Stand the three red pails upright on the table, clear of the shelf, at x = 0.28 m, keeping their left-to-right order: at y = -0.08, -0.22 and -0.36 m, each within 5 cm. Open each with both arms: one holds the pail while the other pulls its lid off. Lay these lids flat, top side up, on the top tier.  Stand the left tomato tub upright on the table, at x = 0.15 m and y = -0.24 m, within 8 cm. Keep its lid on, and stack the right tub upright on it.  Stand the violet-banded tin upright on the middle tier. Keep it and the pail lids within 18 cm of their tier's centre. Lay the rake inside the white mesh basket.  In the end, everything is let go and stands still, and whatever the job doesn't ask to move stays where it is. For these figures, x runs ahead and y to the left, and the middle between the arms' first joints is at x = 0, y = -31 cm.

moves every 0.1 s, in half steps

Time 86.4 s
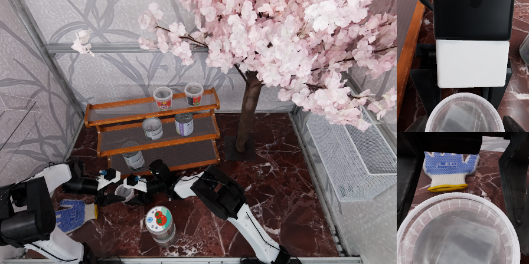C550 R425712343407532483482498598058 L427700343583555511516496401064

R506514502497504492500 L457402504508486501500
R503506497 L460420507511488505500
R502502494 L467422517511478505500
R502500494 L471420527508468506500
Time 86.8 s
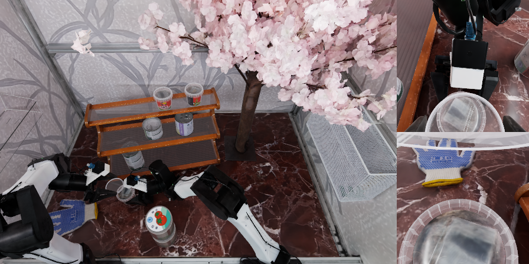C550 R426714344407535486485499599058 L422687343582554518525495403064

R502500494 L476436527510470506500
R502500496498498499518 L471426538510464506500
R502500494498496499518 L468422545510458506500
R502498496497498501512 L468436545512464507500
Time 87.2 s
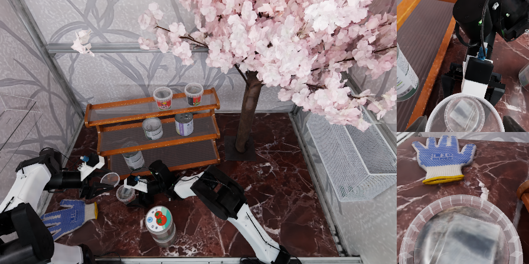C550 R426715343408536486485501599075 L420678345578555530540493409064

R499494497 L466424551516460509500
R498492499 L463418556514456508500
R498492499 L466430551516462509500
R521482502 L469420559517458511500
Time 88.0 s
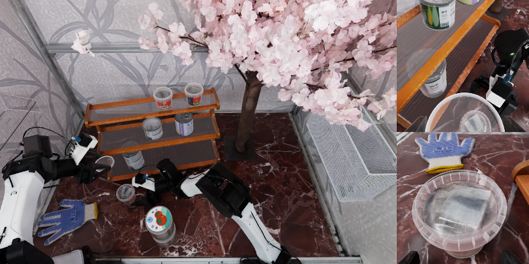C550 R434715345408537485486504599075 L418662353564557551568489427064

R539440506507498505500 L486412574520456515500
R555430508507506505518 L490396587522448514500
R568422509506516502518 L492382596522440514500
R576408510506530502510 L500366608524434515500
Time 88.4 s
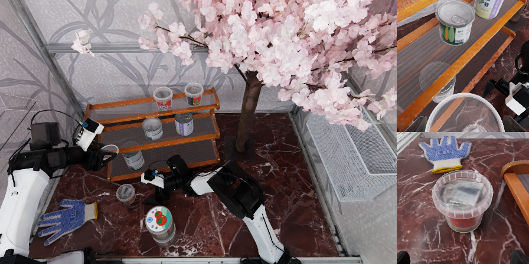C550 R443709345408537488488504599092 L422655359555561557577489438064

R546420515507526505500 L485388591526444511500
R540418523507534505500 L478394595525438508500
R539428527507538505500 L475412600523440507500
R552428526504544502500 L487406614525442508500
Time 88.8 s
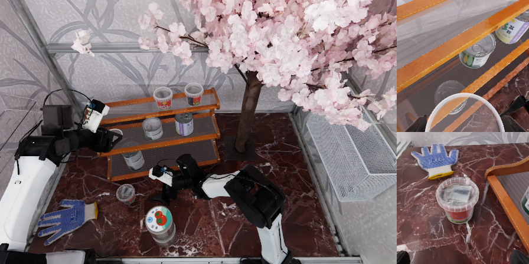C550 R453699345407537502504504600092 L427645371538564567589493456064

R545418532507544505500 L488412610526448506500
R544416534508544506500 L481428613526452505500
R549424534505546504500 L478442614526456505500
R550434530504544502500 L479450611527462503500
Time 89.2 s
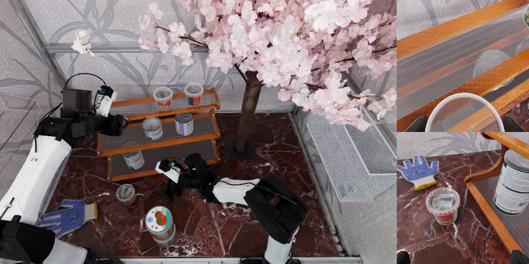C550 R459689347408535518519501598092 L428644382526567570595495469064

R556430532502548501500 L483456608529466503500
R561428530500552500500 L485464602529470503500
R554442527500546500500 L484464584529474503500
R551440532498546499500 L482472564527478503500
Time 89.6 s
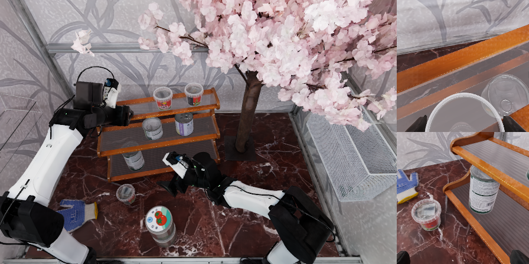C550 R467677351414533538541500591092 L430645395520565574597497477064

R549440538496548498500 L480482543523482503500
R544446536497544497500 L481486535521484502500
R533426546500542500500 L481490529518486503500
R524410556504542502500 L482494523516486504500
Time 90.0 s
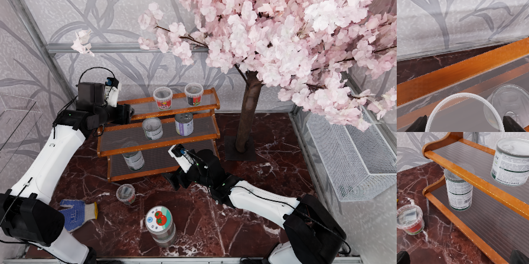C550 R473671356423536553557501582092 L430645398519561577598497479064

R518406560504542502500 L481496518514488504500
R516406561504542502500 L480496516511488505500
R513410562502542501500 L480494516509488504500
R509418562500542500500 L480494516507488503500
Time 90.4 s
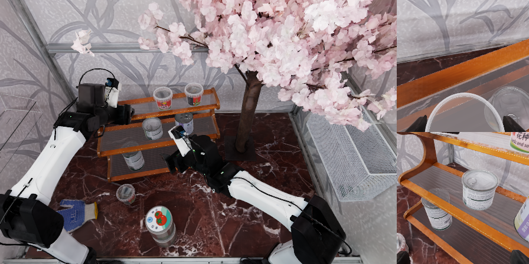C550 R474655365433533566570500571092 L430646398519560578598497479064

R506450548496532498500 L481494514507488503500
R507460546495532496500 L481494514507488503500
R508456549495534496500 L481494514507488505500
R505438556499536497500 L483496510507490505500
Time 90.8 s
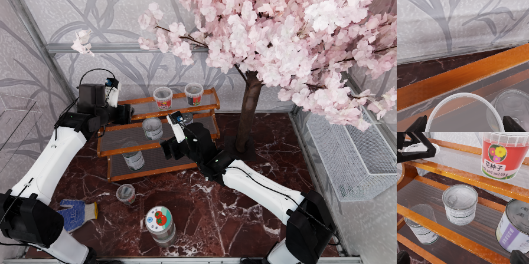C550 R474648373442534574579501561092 L429646399516559579598498481064

R506442544500530500500 L488496508505492504500
R509452536501528498500 L491496505504496502500
R508464532499526497500 L495496502
R507468531499524497500 L499496502
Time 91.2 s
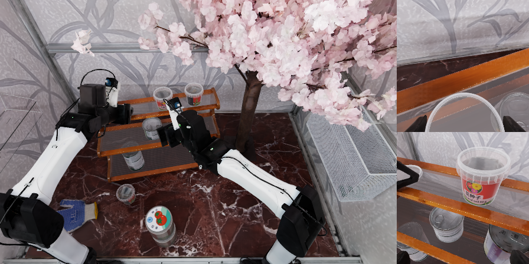C550 R474640379451534580585501552092 L428646399513558581599500484064

R504470526499522497500 L500496500
R504472521499520497500 L500496500
R504474517501516498500 L500496500
R503476514500514500500 L500496500
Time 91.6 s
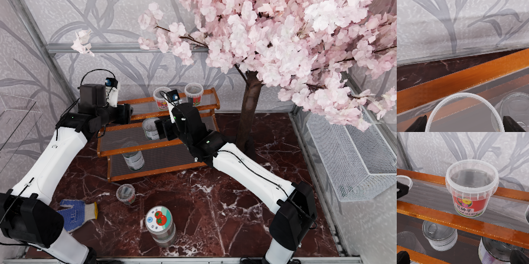C550 R474637382456535583589501546092 L428646399513558581599500484064

R503478512500514500500 L500496500
R503476514502514501500 L500496500
R503476514503514499500 L500496500
R502480510503512499500 L500496500
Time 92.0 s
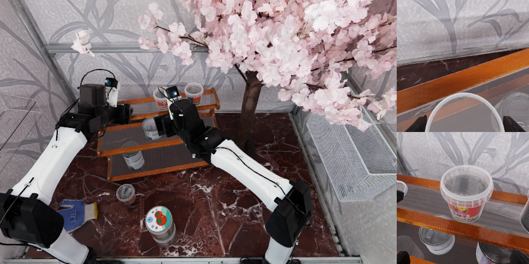C550 R474635384459535584590501543092 L428646399513558580599500484064

R502484505503510499500 L502496501
R503486503502508501500 L502496501
R502486501504506502500 L502496501
R499484502504506502500 L502496501
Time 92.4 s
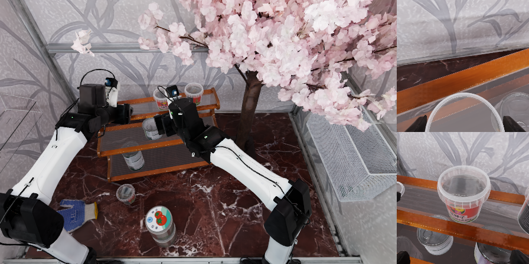C550 R474635384461536585591500542092 L428646399514558580599500484064

R499484502504506502500 L500496500
R499484502504506502500 L500496500
R500490500 L500496500
hold
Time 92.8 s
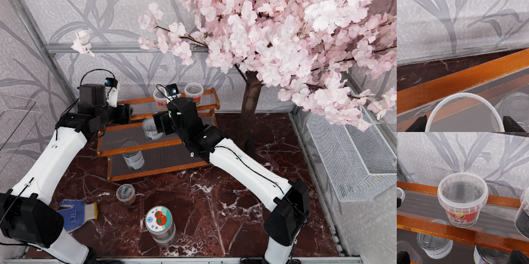C550 R474633384462534586592500540092 L428646399514558580599500484064

hold
hold
hold
hold
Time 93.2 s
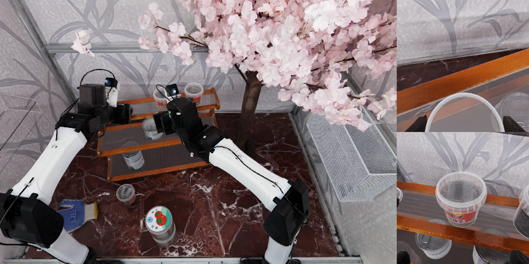C550 R474633385463535586592500539092 L428646399514558580599500484064

hold
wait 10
R491508527498498499495 L500498500500500500514
R482516553494498498495 L500498500500500500514
R477524571494500498493 L502496501502500501510
